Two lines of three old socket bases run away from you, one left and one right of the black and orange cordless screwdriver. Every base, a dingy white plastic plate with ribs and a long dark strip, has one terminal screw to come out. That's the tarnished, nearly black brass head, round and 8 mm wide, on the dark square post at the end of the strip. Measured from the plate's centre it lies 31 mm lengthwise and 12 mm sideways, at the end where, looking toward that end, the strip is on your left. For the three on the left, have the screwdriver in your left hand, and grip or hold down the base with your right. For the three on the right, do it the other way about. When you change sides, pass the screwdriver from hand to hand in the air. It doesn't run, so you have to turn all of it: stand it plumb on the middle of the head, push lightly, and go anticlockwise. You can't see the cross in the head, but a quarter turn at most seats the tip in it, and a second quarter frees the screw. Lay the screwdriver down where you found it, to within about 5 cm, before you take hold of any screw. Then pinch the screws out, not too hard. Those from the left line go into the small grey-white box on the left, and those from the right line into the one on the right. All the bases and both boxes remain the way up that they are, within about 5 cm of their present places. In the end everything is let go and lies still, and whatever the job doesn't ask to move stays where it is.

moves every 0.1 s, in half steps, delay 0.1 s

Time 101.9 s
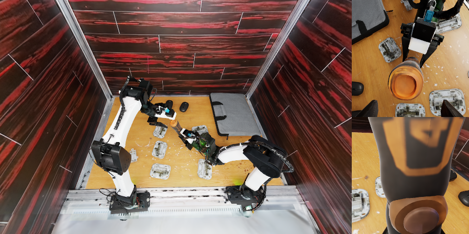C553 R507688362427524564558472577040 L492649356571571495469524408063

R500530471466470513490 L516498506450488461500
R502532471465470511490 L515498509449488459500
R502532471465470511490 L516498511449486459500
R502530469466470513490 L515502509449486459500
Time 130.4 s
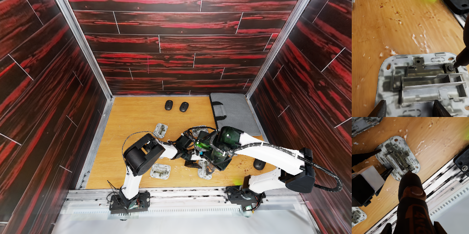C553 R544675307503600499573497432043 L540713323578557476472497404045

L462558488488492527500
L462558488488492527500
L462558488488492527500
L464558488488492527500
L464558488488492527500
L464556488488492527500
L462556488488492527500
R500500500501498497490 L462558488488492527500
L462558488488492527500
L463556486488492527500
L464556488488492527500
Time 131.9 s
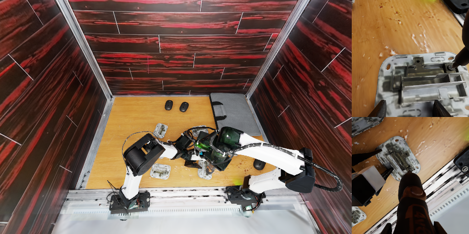C553 R544675307503600500574497432043 L540713323578557476472498404045

L462556488488490527500
L462556488488490527500
L462556488486490528500
L462556488486490528500
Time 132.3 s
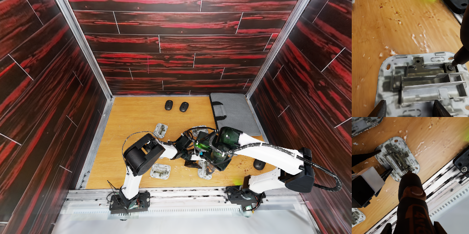C553 R545676307505600500574496432043 L540713323578557476472498404045

L462556488486490528500
R498500501 L462556488486490528500
R498502501 L462556488486490528500
R498504501499500498490 L462556488486490528500
R498506501 L464556488486492528500
R496508502498500496490 L464556488486492528500
R498506501 L464556488486490528500
R498508501 L464556488486490528500
R498508501498500496490 L464556488486490528500
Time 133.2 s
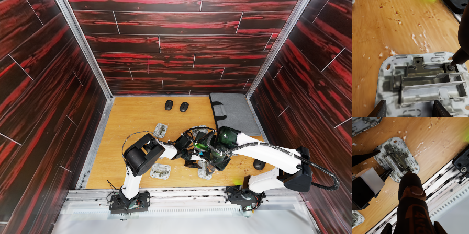C553 R544676307506600499574495432043 L540713323578557476472498404045

R500510500 L462556488486490528500
R500512500 L462556488486490528500
R504512498 L462556488486490528500
R504510498 L462556488486490528500
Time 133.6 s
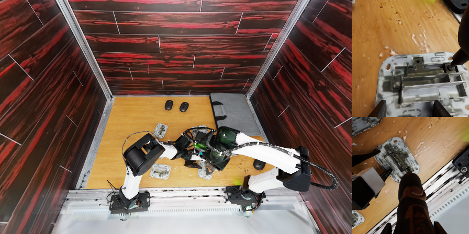C553 R544676307506600499574495432043 L540713323578557476472498404045

R504510498 L462556488486490528500
R504510498 L464556488486490528500
R504510498 L464556488486492528500
R504510498 L464556488486490528500
R504510498 L462556488486490528500
R504510498 L462556488486490528500
R504510498 L462556488486490528500
R504510498 L464556488486490528500
R504510498497452497490 L464556488486490528500
R504510498496404500490 L462556488486490528500
R504510498496366500490 L462558488486490528500
R504508498494346501490 L462556488486490528500
R502508499493336499490 L464556488486490528500
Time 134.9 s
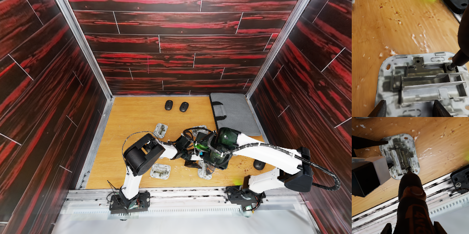C553 R545677307505600501597496477043 L540713323578557476472498404045

R502508499493332499490 L462556488486490528500
R501508497494328501490 L462556488486490528500
R501506497494326501490 L462556488486490528500
R501506497494324501490 L464556488486490528500
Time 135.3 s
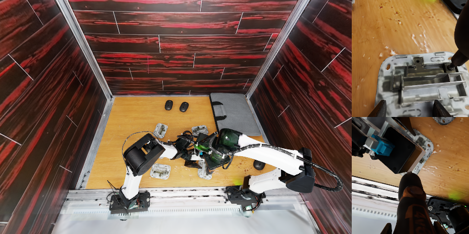C553 R546677308503600502585496553043 L540713323578557476472498404045

R501506497492324501490 L464558488486490528500
R500506496492324501490 L462556488486490528500
R500506496490326502490 L463556486486492528500
R499506494490326502490 L463554486486492528500
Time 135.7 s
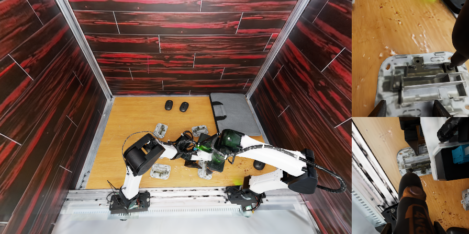C553 R546677309501600502517497599043 L540713323578557476472498404045

R499506494490326502490 L465554485486492528500
R499508494490372502490 L463554486486492528500
R499510494491420500490 L463554486486492528500
R500512496493458499490 L463554486486492528500
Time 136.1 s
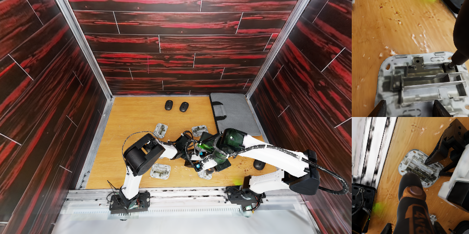C553 R546676310499600501453498588043 L540713323578557476472498404045

R500512496493478499490 L463554486486492528500
R500512496493488499490 L463554486486492528500
R500512496493494499490 L463554486486492528500
R500512496495498498490 L463554486486492528500
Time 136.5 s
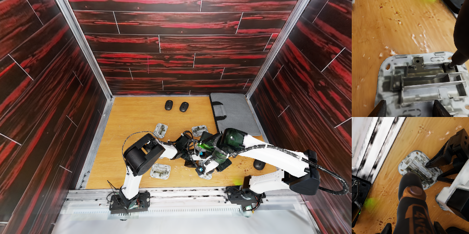C553 R546676310499600501445499583043 L540713323578557476472498404045

R500512496495498498490 L463554486486492528500
R500512496495500498490 L463554486486492528500
R500512496493456499490 L463554486486492528500
R500512496491414500490 L463554486486492528500
R499504498494428501490 L463554486486492528500
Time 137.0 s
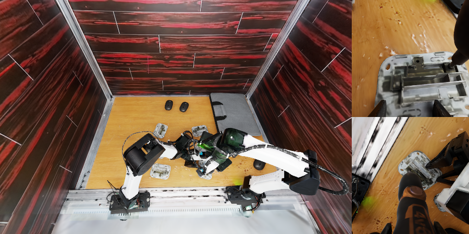C553 R546676310499600500433499574043 L540713323578557476472498404045

R497496499497458503490 L463554486486492528500
R494490501498486505490 L463554486486492528500
R493482503501500508490 L463554486486492528500
R495472502501504508490 L475538489489494520500
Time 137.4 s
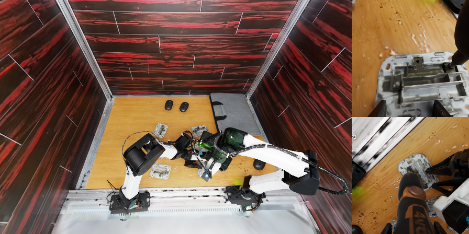C553 R546676310499600500422499563043 L540713323578557476472498404045

R495464502500504509490 L487520495492496512500
R496456500500504509490 L496504500495498504500
R496452500500502511490 L504488505499498498500
R495454498500502511490 L504472505
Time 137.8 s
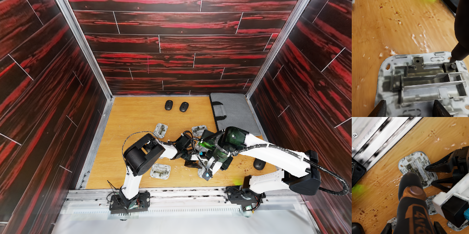C553 R546673311498600501422498563043 L540713323578557476472498404045

R495456498500502511490 L503456503
R497458503498510510490 L498446505
R496462511498518510490 L495438509499494498500
R500464524498534510490 L495428524502490495500
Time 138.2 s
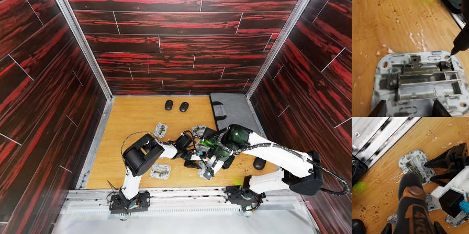C553 R547669312498600502424497565043 L538712321576559474472493404045

R501464532498544510490 L496418537505486491500
R503468540499552512490 L496426554508482492500
R503470542499554512490 L496436570508478492500
R504476544499554512490 L500446583509476491486
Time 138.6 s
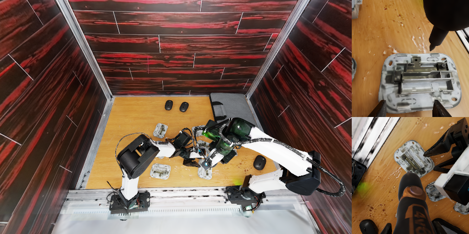C553 R549667318498600502441497581043 L536708325578559478478492403045

R503480547499556513490 L503450591511476491486
R502482549500556515490 L503454595512476493493
R501482552500556515490 L503462597510476493500
R497480554503554516490 L504476592508476494500
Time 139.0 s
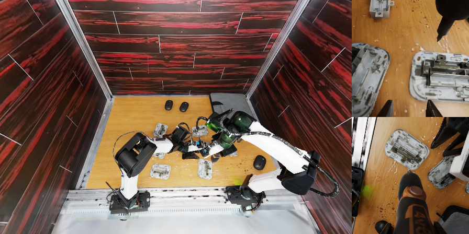C553 R554668325499600501466499594043 L535705336580558487489494401032

R495480557504554518490 L501488587509476496500
R495480557504554520490 L502500578509478496500
R495480557504556520490 L504504575510480493500
R493478558506556519490 L508502567512484493500
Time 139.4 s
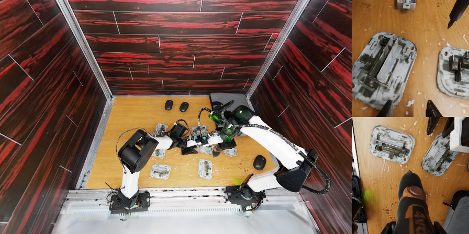C553 R557669333499600502493498600043 L533710344580560494499491400032

R491478559506556519490 L509498560514486492500
R492478560506556519490 L513482549516490491500
R493480562506556519490 L514470542516492491500
R494480562506556519490 L512468536514494492500
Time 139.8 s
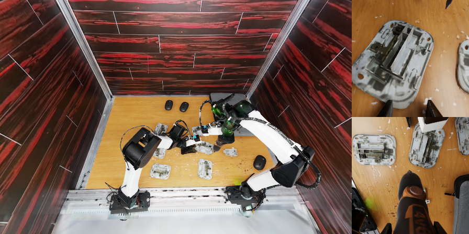C553 R560669340499600503520498598043 L533713347580560497503492400032

R493478558508552518490 L510468533512494493500
R488476547508542518490 L509470531512496493500
R487476541508534518490 L509470531512496493500
R486476537507530516490 L510472528510496493500
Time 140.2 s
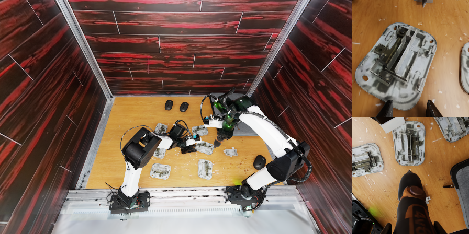C553 R562670346499600503541497591043 L533713349581559499504493400032

R485476531507522516490 L507476521508498494500
R484476522507562516490 L505484511505498498500
R483474516505602517490 L502492504
R482474514503638516490 L500494500
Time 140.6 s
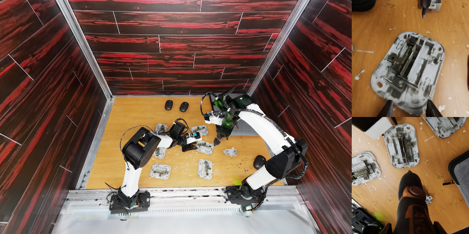C553 R562670348498600504562498579043 L534711351582557502505496400032

R485474515503656516490 L500494500
R485476515502664514490 L502494499
R485476511502668514490 L502494499
R487476510501670513490 L502494499
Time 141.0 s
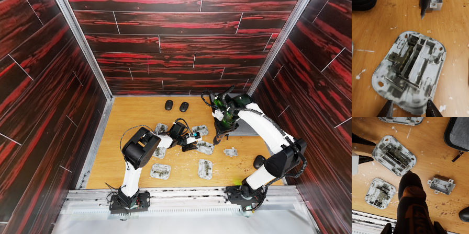C553 R561670348499600503599501516043 L534711351582558502505497400032

R489476509501670513490 L502494499
R490476511500672511490 L502494499
R489478509499672512490 L502494499
R491478509499672512490 L502494499
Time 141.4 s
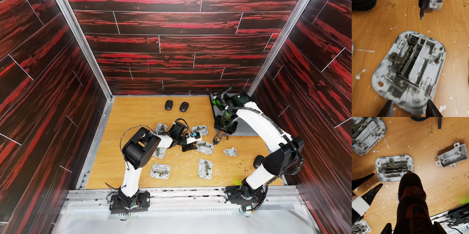C553 R559669348500600501579500439043 L534711351582558502505497400032

R492478506499672512490 L500494500
R491482509500626509490 L500496500
R487488510499578507490
R485494511500540504490
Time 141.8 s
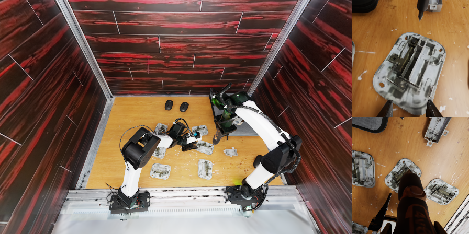C553 R558670349501600499527499404043 L534710352582557503505497400032

R485496511500522504490
R486494513500512504490
R488488512502508505490
R487484510505506507490
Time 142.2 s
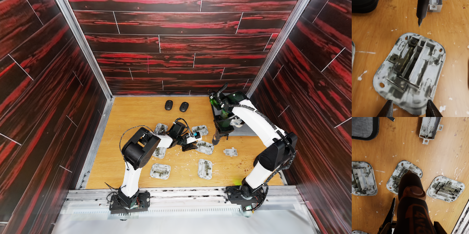C553 R557672350503600496519496402043 L534710352582557503505497400032

R490480507505504507490
R490478507506504508490
R490478507506502508490
R490478507506502508490
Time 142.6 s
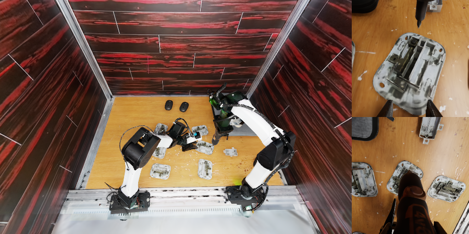C553 R557672350503600497519496402043 L534710352582557503505497400032

R491482504505502507490
R496490500
R498494496
R498496496
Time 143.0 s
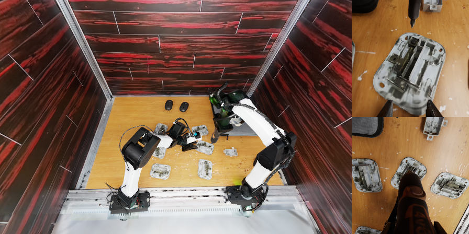C553 R556670351500600498518498402043 L534710352582557503505497400032

R501496497
R501496497
R500496500
R502496499
R500496500
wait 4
R499500498 L510500502500506500500
R497504499 L521500504500510500500
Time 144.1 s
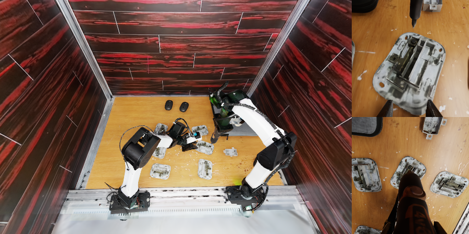C553 R556670351500600498518498402043 L534710352582557502505497400032

R497508497 L529500507499514498500
R495514498497498499490 L529512500497516499500
R495516498 L517532490493516503500
R497518499 L507550482490512507500
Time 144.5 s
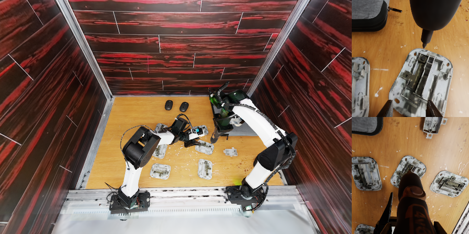C553 R555670351500600499518499402043 L539705356583555502502502400032

R497520499 L503554477489510505500
R497522499 L502550479491508504500
R496524500 L503542481492508501500
R496526500499498498490 L504536483492506501500
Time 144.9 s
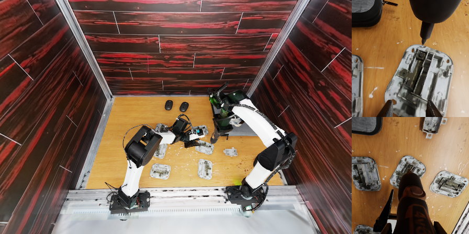C553 R555671350500600498519498402043 L538708355582557500500500400032

R496526502 L504532483494506501500
R496526502498498496490 L504532485494506501500
R499520503 L502532486494506501500
R499516503 L502532486494506501500
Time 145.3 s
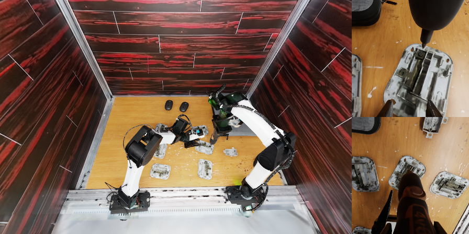C553 R555672350500600498519498402043 L539708355583556499499499400032

R501516502 L502526486495504502500
R501516502 L502514490
R501516502 L502502495
R501516502
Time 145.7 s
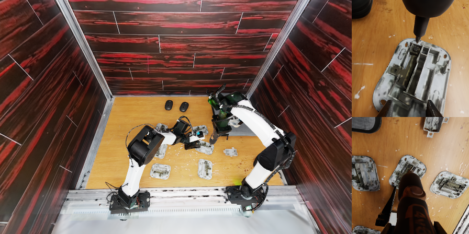C553 R554672350500600498520498402043 L539712353582557496497497400032

R503516501
R503512501
R503508501
R502504504
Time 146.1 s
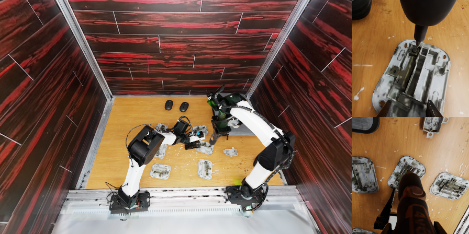C553 R555674350501600498520498402043 L539712353582557496497497400032

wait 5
R500504500 L495510498497500503500
R499506498 L489520496496498506500
R497506499499498498490 L485532491491498510500
R497508499 L479542487489496514500
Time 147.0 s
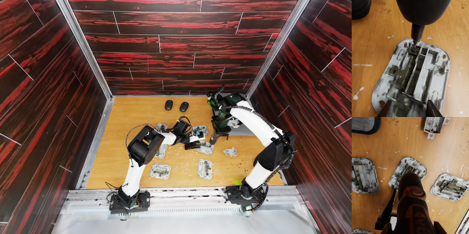C553 R555674350501600498520498402043 L539712353582557496497496400032

R498506501 L480542489489496516500
R498506501 L477542488489496516500
R500504500 L476548484488494518500
R498504501 L473552483487494519500
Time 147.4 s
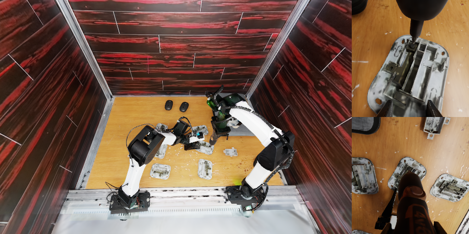C553 R555675350502600498520498402043 L539713353581558495497496400032

R498504501 L470558482486494522500
L466562482484492522500
L464568479483492525500
R499504498 L464570477481492526500
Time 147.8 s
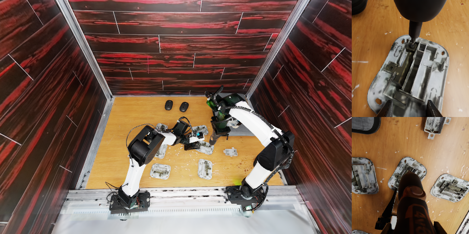C553 R554675350502600498520498402043 L539713353582558495497496400032

L464570477481492526500
L464570477481492526500
L464568479481492526500
L464568479481492526500
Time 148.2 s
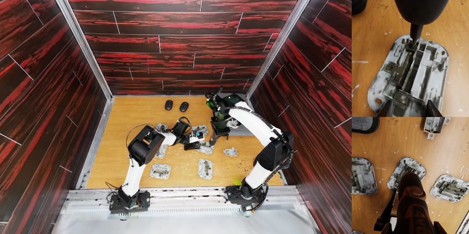C553 R554676350502600498521497402043 L539713353582558495496497400032

L466566478482492523500
L465566476482492523500
L466566478482492523500
L466564478480492524500
L465566476480492524500
R500498500502498499490 L465564476480492524500
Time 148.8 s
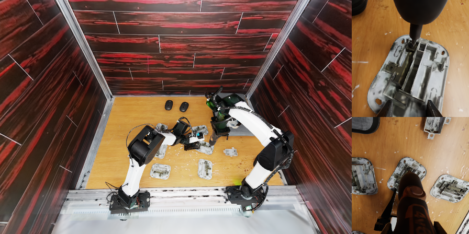C553 R554676350502600498521497402043 L539713353582557495496497400032

L465564476480492524500
L465566476480492524500
L465564476480492524500
L465564476480492524500
L465566476480492524500
L465564476480492524500
L465566476480492524500
L465564476480492524500
L465564476480492524500
R500500500 L465564476480492524500
R500502500 L465564476480492524500
R498504501499500498490 L465566476480492524500
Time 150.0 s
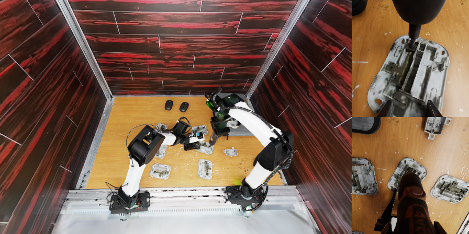C553 R554676350503600498521498402043 L539713353582557495496497400032

R498504501 L467566475480492524500
R499504503497500497490 L465564476480492524500
R499506503 L465564476480492524500
R499508503 L466564478480492524500
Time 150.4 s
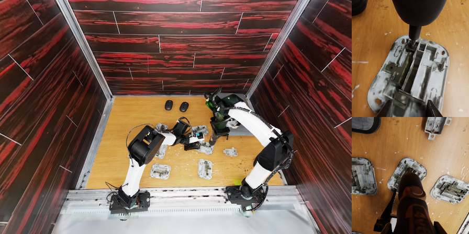C553 R554676350503600498521498402043 L539713353582557495496497400032

R499510503 L465564476480492524500
R499514503494500496490 L465566476480492524500
R501518502493500494490 L465566476481492526500
R501518502494500496490 L465564476480492524500
R502516499492500497490 L466564478480492524500
R501516497492500497490 L466566478481492526500
R501516497492500497490 L465566476480492524500
R501516497492500497490 L466564478480492524500
R501516497492500497490 L464564479481492526500
R501516497492500497490 L466564478480492524500
R501514497494500496490 L466566478480492524500
R501514497494500496490 L466564478480492524500
R501514497494500496490 L466564478480492524500
R501514497494500496490 L466564478480492524500
R501514497493452499490 L465564476480492524500
R501514497493406499490 L465566476480492524500
